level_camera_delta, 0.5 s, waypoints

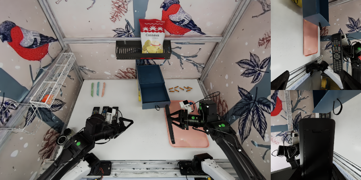R 182 613 309, -90 35 27, 35 93 -7, 48. L -47 627 276, 82 40 42, 45 -89 -2, 90. Camera 880, -1 77 64, 100 1 0

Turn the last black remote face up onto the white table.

R442466524507503530482 L536460479499499462501
